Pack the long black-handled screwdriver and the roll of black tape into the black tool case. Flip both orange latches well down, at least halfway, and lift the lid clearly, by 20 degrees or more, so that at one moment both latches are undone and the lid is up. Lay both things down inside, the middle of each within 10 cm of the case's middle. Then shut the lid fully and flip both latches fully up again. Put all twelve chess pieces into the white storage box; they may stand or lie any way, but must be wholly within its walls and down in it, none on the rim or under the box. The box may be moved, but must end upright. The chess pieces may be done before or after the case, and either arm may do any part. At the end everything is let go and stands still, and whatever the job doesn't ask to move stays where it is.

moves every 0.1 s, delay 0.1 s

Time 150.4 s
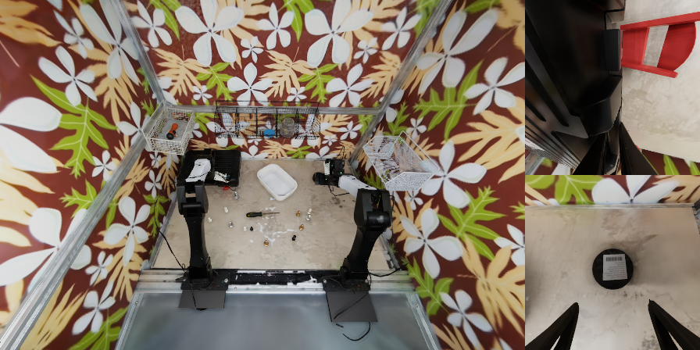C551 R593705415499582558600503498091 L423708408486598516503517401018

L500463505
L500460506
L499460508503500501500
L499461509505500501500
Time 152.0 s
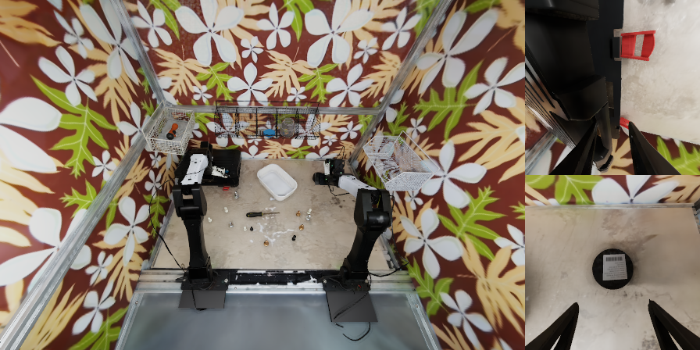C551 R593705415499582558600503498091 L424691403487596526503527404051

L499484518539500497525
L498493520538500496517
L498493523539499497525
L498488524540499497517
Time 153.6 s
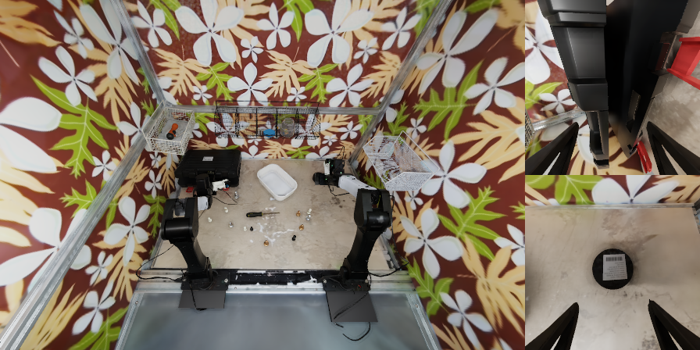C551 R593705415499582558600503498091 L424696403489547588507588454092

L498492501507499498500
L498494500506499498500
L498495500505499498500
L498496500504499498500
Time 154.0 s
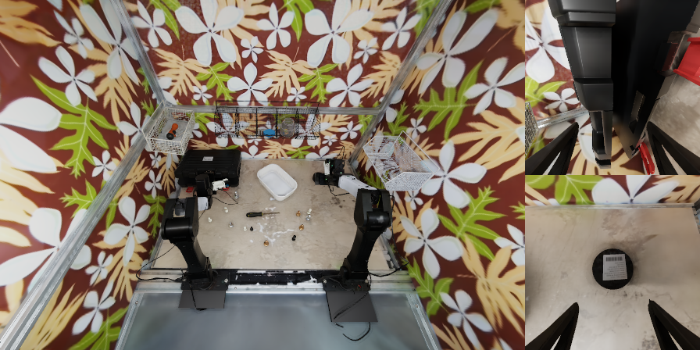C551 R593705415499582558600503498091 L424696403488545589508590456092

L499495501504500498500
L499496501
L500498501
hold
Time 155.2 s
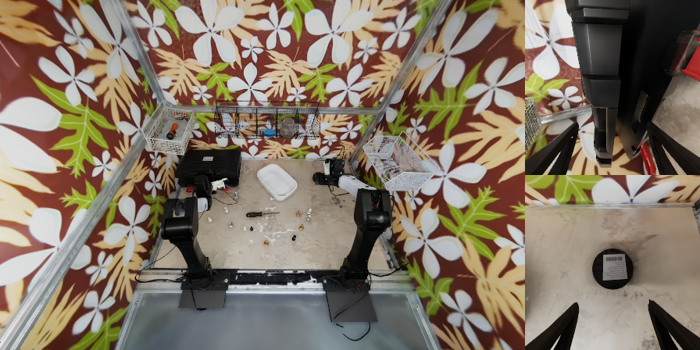C551 R593705415499582558600503498091 L423695403489541590509591459092

R500529519 L499504523
R500532524 L499497530
R500522531 L500491529
R501513538504499500500 L501491525
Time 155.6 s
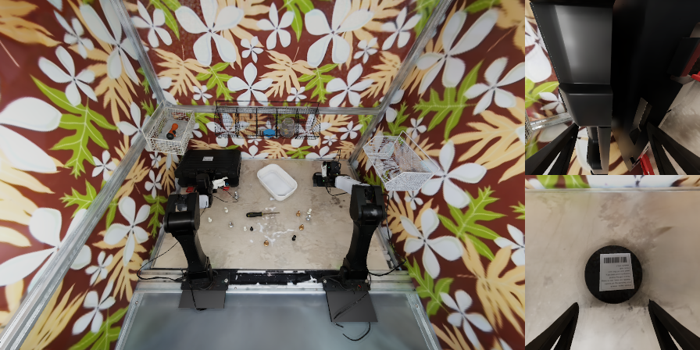C551 R593718420499584554600503497091 L422697410489542590509591459092

R501502537505499500500 L501492517
R500499531504499500500 L501492512
R501500516 L500488506
R500502506 L498484504
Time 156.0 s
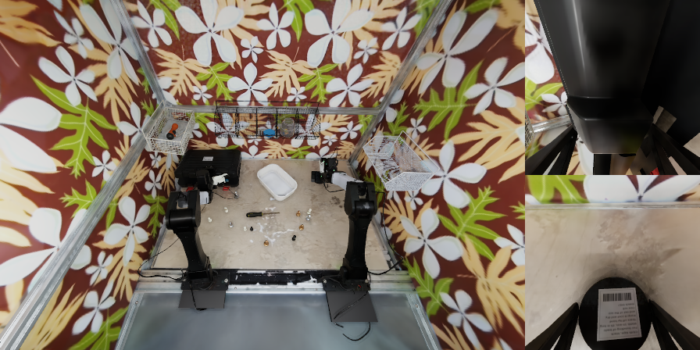C551 R593718431499581559600503498091 L422696414489542590509591459092

R500504498 L499474504
R500504498 L501460507
R500503499 L501446509503500501492
R500503499 L501438509505500501492
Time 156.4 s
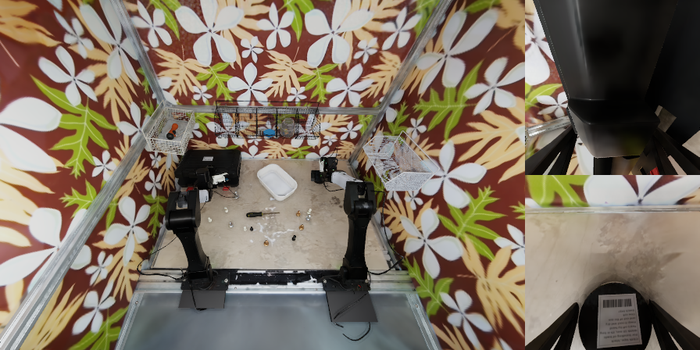C551 R593718431499581558600503498091 L422693415489544589510589456089

R500503499499500500460 L502439509505500501489
R500502499499500500460 L503445508504500501493
R500501499499500500460 L502438512507500501489
R500501500499500500460 L502426516511500502492
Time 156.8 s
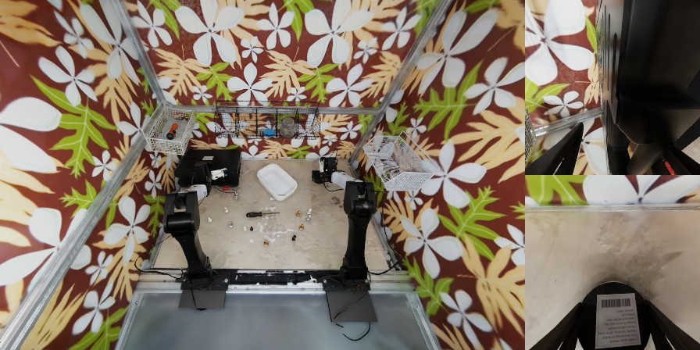C551 R593718431499582558600503498081 L422689416490550586510587451076

R500501500499500500460 L501427516513499502489
L501429514516499502493
R499491498 L500426517517499502500
R499491498 L500430515517499502500
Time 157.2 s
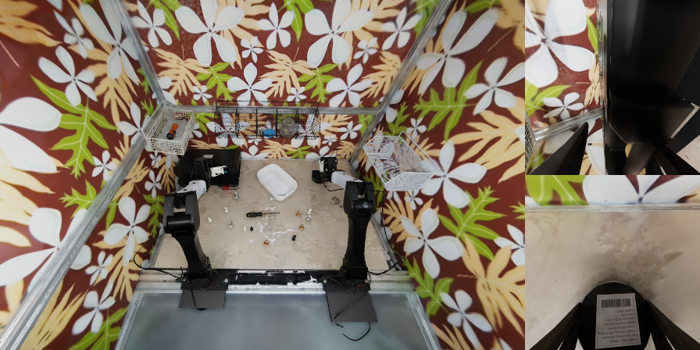C551 R593718431499582557600503498081 L422685418490552585510585449066

R498482497 L500422520517499502500
R498482498 L500428517517499502500
R496468497 L500424521518499502500
R495454496 L500425523517499502500
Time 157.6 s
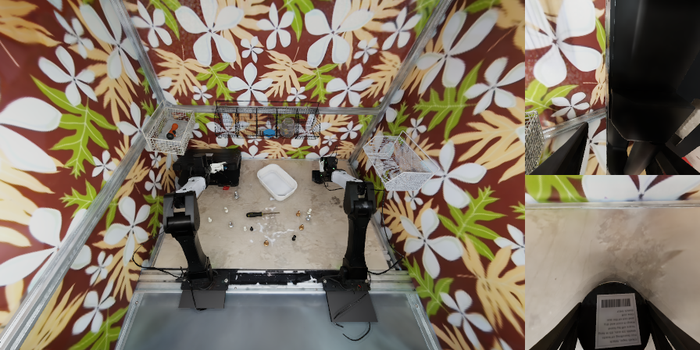C551 R593718430499584554600503497081 L422678421490549587510587452066

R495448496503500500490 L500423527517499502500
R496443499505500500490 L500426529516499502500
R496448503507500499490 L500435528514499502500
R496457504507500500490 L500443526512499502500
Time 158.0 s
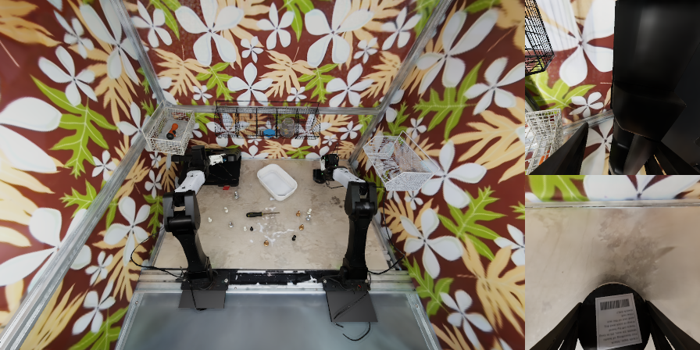C551 R593711429499585553600503497056 L422667427490544589509590457066

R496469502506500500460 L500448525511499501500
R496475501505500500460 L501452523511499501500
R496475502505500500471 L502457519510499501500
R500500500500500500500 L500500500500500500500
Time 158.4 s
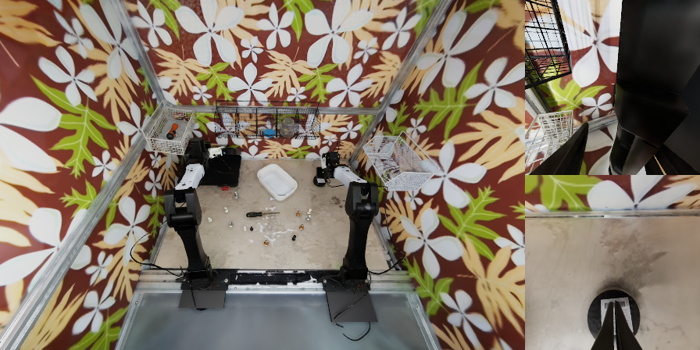C551 R593709429499584554600503497000 L421661433489542590509591459066

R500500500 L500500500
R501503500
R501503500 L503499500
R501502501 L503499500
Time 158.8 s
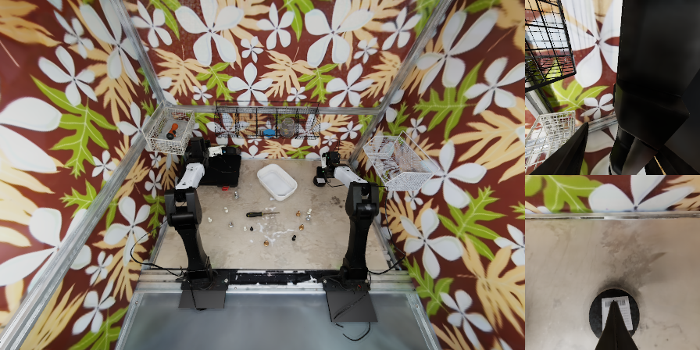C551 R593709429499584554600503497000 L421661433489541591509591460066

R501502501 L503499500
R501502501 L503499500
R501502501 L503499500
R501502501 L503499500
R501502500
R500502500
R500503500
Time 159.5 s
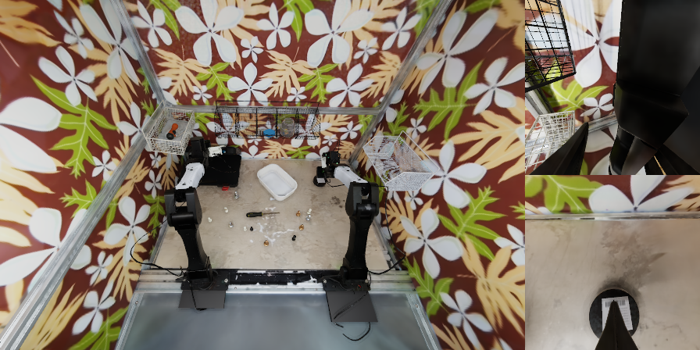C551 R593708429499584554600503497000 L421661433489542590509591459066

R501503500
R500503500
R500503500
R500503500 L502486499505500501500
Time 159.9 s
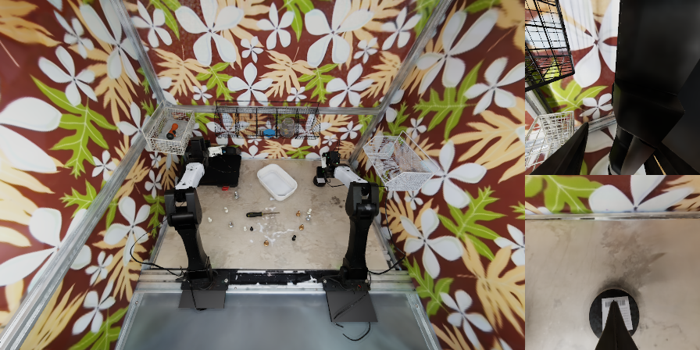C551 R593708429499584554600503497000 L421661433489542590509591458066

R500503500 L504474497509499501500
R500503500 L504470502510499501500
R500502500 L503468506509499501500
L502466508509499501500
L502465511509500501500
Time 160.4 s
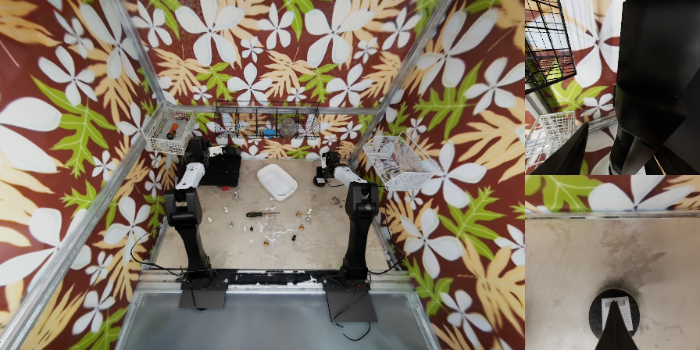C551 R593709429499584554600503497000 L421661433489543590509590458066

L502465510510500501500
L502466508511500501500
L502468506511500501500
L502468506511500501500
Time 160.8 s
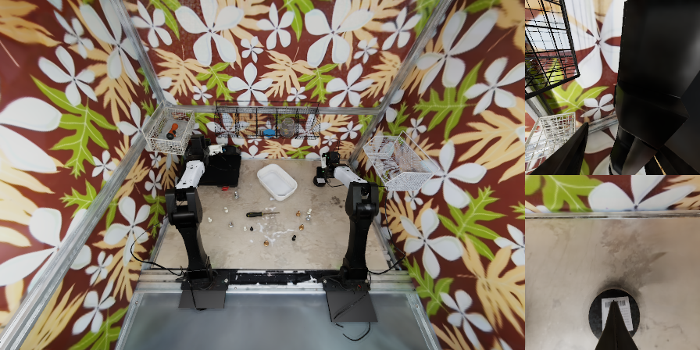C551 R593709429499584554600503497000 L421660434489544589509590457066

L502469505511500501500
L502470505511500501500
L502471503511500501500
L502473501511500501500
L502485497511500501500
L503498492511500501500
L503502480505501498500
L503506469497503495500
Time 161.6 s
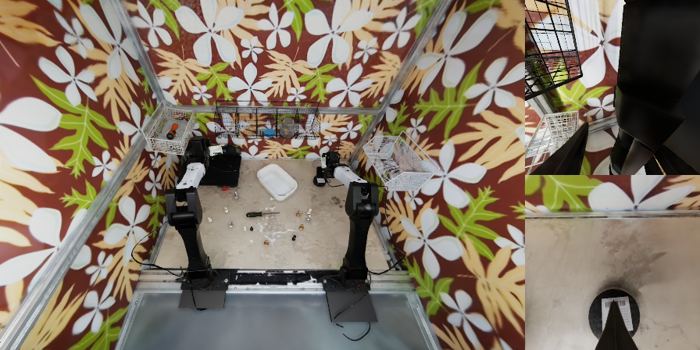C551 R593709429499584554600503497000 L422660433489537592508593464066

L502504458490505492500
L502501451487506490500
L504505447484506489500
L507515445481506489500
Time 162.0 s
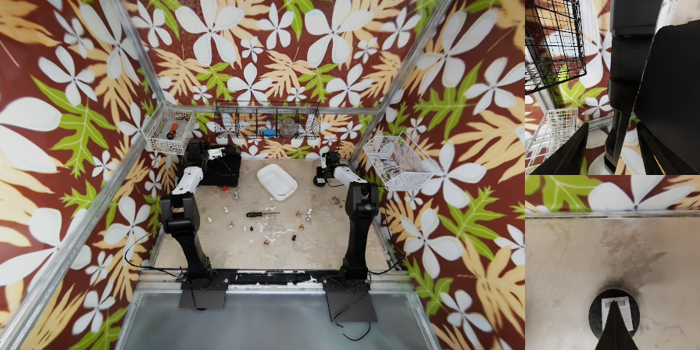C551 R593709429499584554600503497000 L423656423497542591513590458066

L516531448478506489500
L522542451476506488500
L525546454476506489500
L528545455478506489500
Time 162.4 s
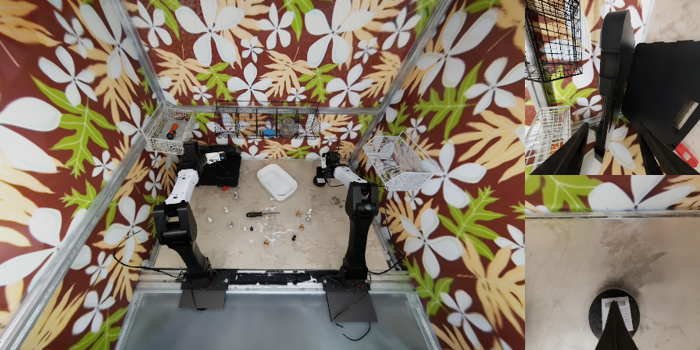C551 R593709429499584554600503497000 L427660412506555583519581445066

L531541454479506489485
L533537454479507488485
L532535454479507488492
L531535454478507488500
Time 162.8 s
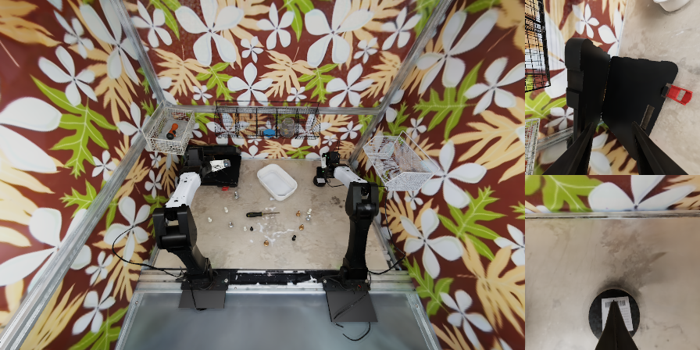C551 R593709429499584554600503497000 L436668404516566573522570432051

L531538452478507489500
L531537451478507489500
L531537450478506489500
L531534450479506488500
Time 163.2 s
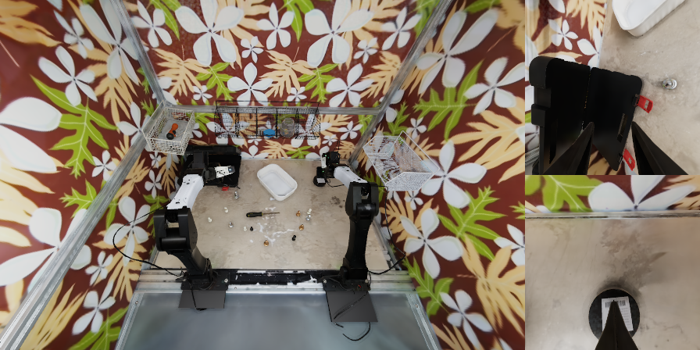C551 R593709429499584554600503497000 L444676396527575561523556421051

L532533450479506488500
L531533450479507488500
R500499494501500500540 L531532450479507489500
R501498488501500500540 L531532450479507489500
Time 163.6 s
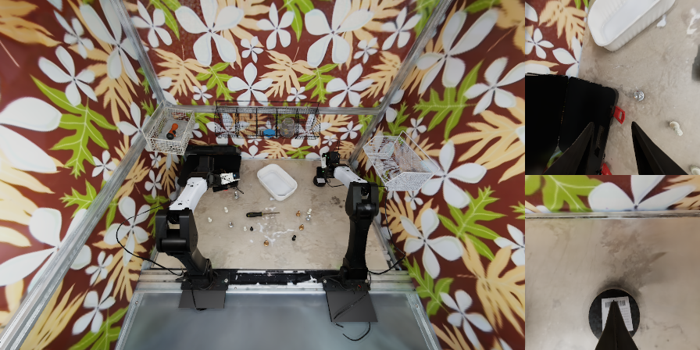C551 R593710429499584554600503497027 L454685386539580546523540411051

R501498481501500500540 L531531449479506489500
R501490477502500500540 L530530449479506488500
R500477479505500499540 L530529448478506488500
R501471481508500499526 L529528449478506488500
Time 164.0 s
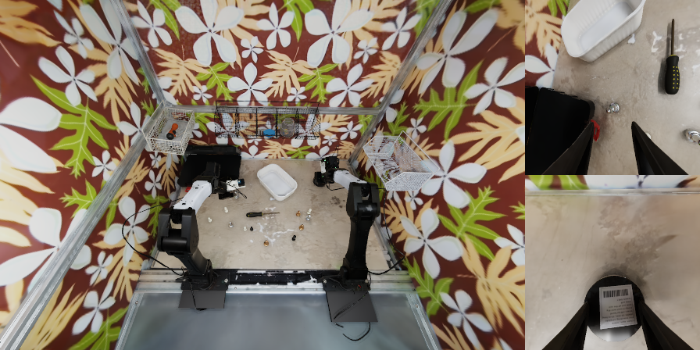C551 R593714422499586550600503497082 L462692379548581533521526406051

R501473482507500500510 L529528450479506489500
R501479483506500500500 L525528452480506490500
R501483485505500500500 L521526456481505491500
R500485486504500500500 L516523461483504492500
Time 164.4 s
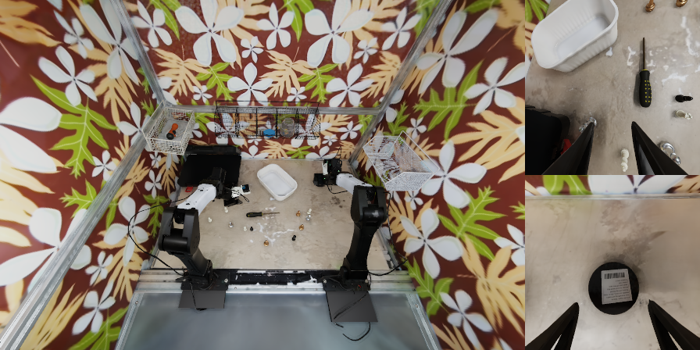C551 R593710416499584554600503497091 L470697371556580521517514403051

R501485487504500500500 L513522465484503493500
R500484489504500499500 L511522467484503495500
R500484490504500499500 L510520470486503495500
R500485493503500500500 L507517473487503496500
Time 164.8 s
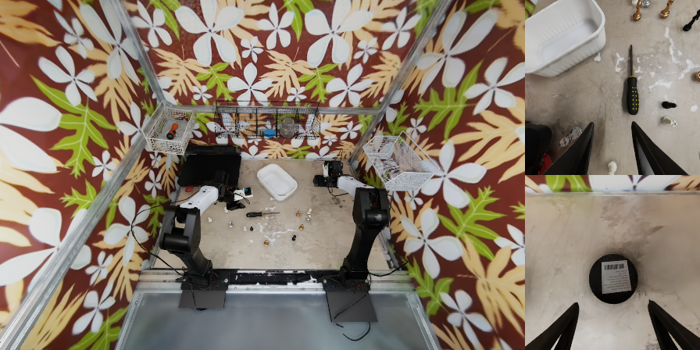C551 R593710413499584555600503498091 L473700367560579515516507401051

R501486492503500500500 L506517472488502496500
R501487491 L505517472488502497500
R500487489 L506518471487502497500
R501487489503500500500 L506517473488503497500
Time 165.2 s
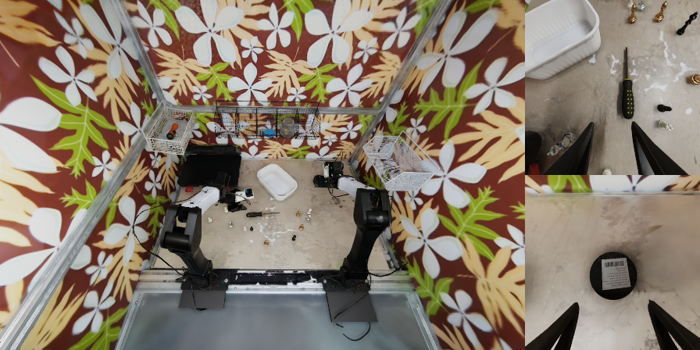C551 R593709412499583555600503498091 L475701366561578512515504401051

R500487491503500499500 L504516475488502497500
R500488494 L502515475489502498500
R500488496 L501514476490502498500
R501488496 L501513477490502498500
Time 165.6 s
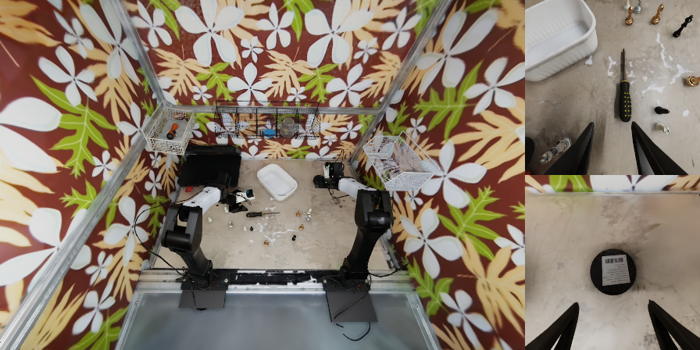C551 R593709411499583556600503498091 L476702365562577511514502401051

R501489496 L500513477490502498500
R501489496 L500513477490501499500
R502490497 L500511480491501499500
R501493498 L499507486494501500500
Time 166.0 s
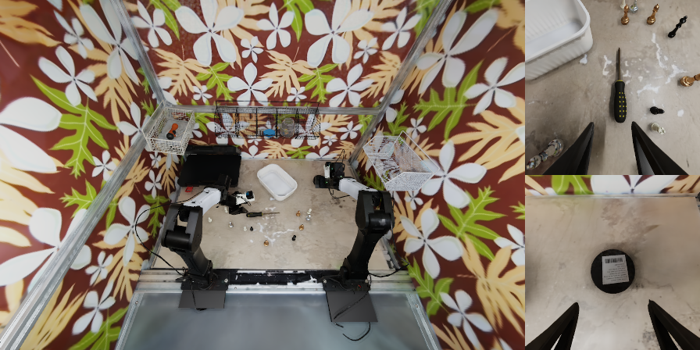C551 R593706410499582557600503497091 L476705361563577505514496401051

R501499498 L500503492497501499500
R500502498 L500501496
R500503499
hold
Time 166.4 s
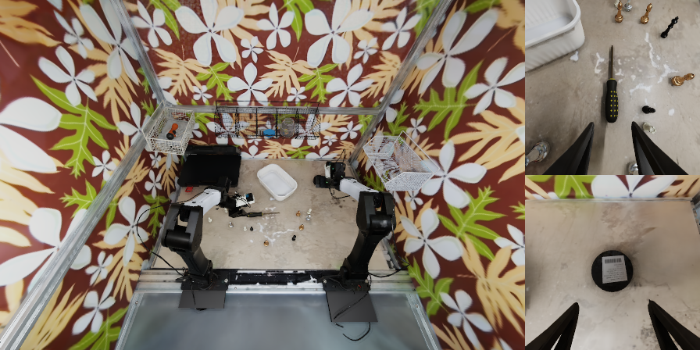C551 R593705410500582558600502497091 L476706359564577503513493401051

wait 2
R500511505 L506507502
R500521511 L512515503
R500531518500499501500 L518523505
R500542521 L521527507501499501500
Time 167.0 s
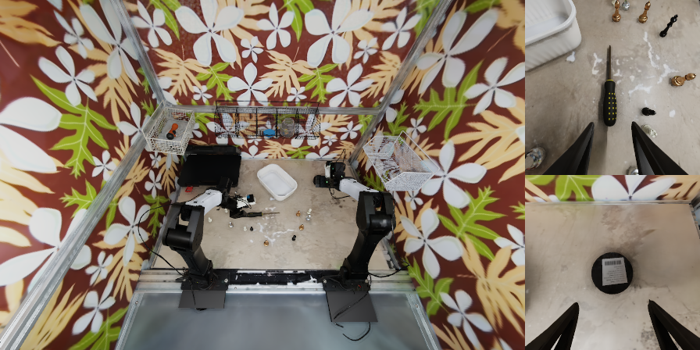C551 R593708411500581558600502497091 L479710358564577501511492401051

R500537529 L521526511502498501500
R499524537 L520525513503497501500
R499511539 L515521514504496501500
R499506533 L512518513504496502500
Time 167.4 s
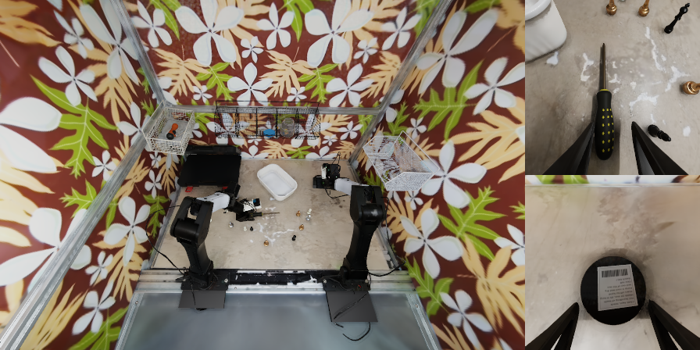C551 R593717420500582558600502497091 L486718358565576498509490401051

R499508519 L506511512504496502500
R499511508 L503505512504496502500
R499514501496499500500 L499502510503496502500
R499514500496499500500 L499502508502497502500
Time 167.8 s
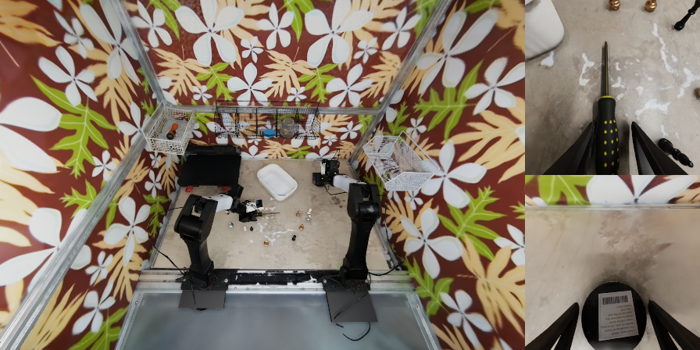C551 R593715425500580560600502497091 L488720359565576500510492401051

R499514500496499500500 L499502507502497502500
R499514500496499501500 L498502507502497502500
R499513499496499500460 L499502506502498502460
R499508498498499500460 L499502503501499501460
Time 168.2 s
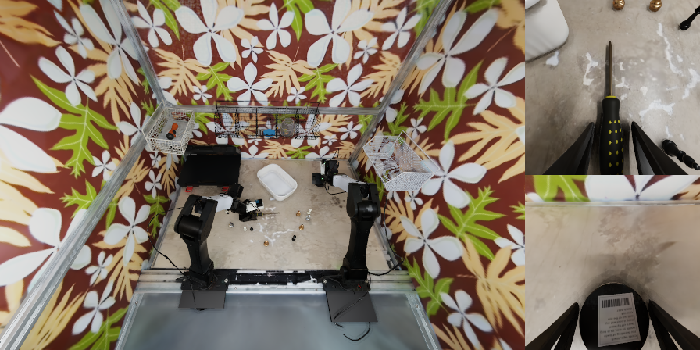C551 R593718425500581558600502498081 L488720361564577503512494401033

R499503499499499501460 L500502501500499501468
R499503499499500501460 L500501501500500501474
R499503499499500501460 L500501501500500501474
R499503499 L499501500500500501474
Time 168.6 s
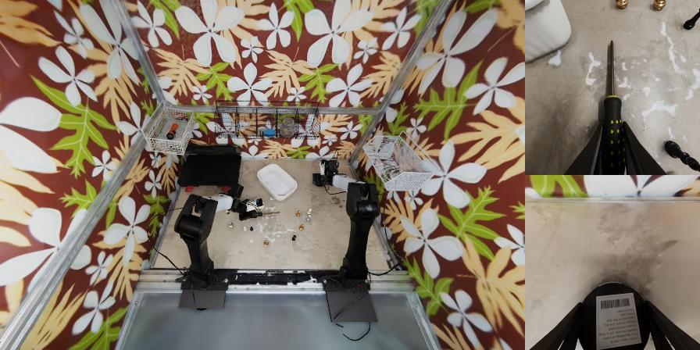C551 R593718425499581558600502498081 L488720361564577503513494401028

R499503498
R499503498
R498493497 L498491501
R497483496 L497480502
R495469495 L495466502
R494455494 L494452503
R496450495 L496447505503501497490
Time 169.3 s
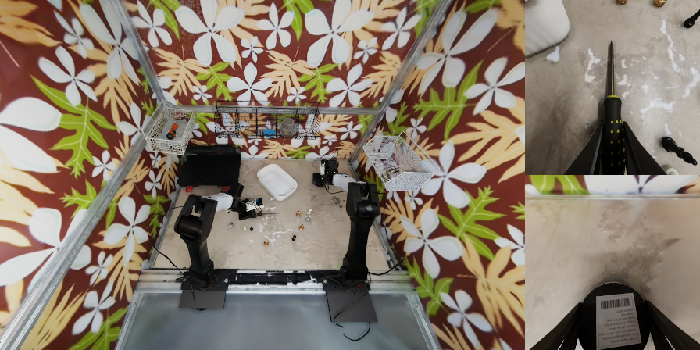C551 R593718424499584554600503498081 L486718360560580501514491401028

R496444498504501500490 L497447505504501496490
R496448503507501500490 L497462503503501496490
R496456505508500500490 L498474500502501496490
R496464505507500499490 L500479500502502496490
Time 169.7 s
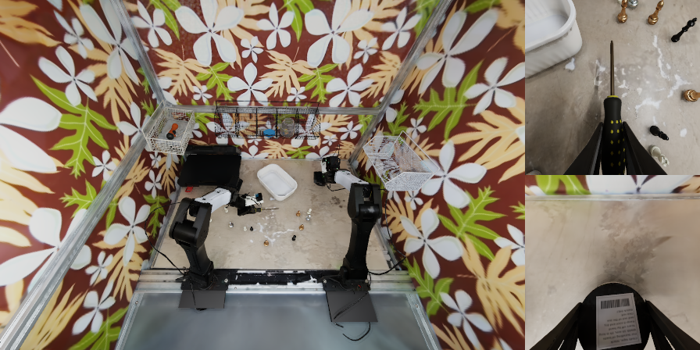C551 R593712422499585552600503498081 L486710361560580501514491401028

R496468506507500499490 L501479502503502496490
R496467507508500499490 L501479504504502495490
R497466508509500499490 L501478506505501495490
R498468508508501499490 L502480505505501495490
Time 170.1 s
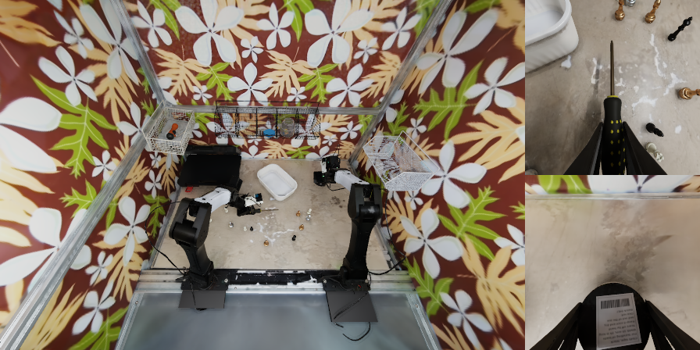C551 R592710422498585552600503498081 L485709361560580501514491401028

R500474507507501500490 L504483503504501495490
R501487505504501500490 L504490501502501496490
R502499502 L502498500
R502505501
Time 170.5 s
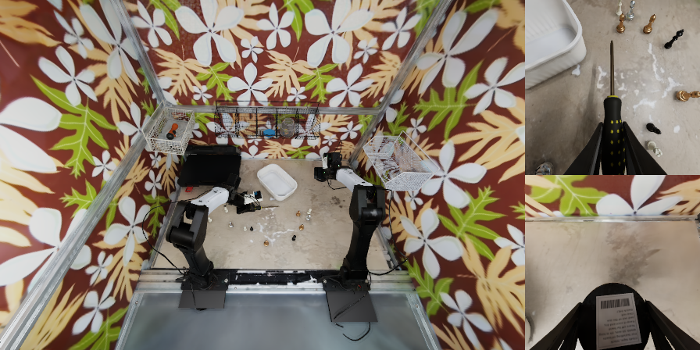C551 R591702423498582557600503499081 L486704362563577503512494401028

R502505501
R501505500 L500502500
R501505500 L500502500
R501505500 L500502500
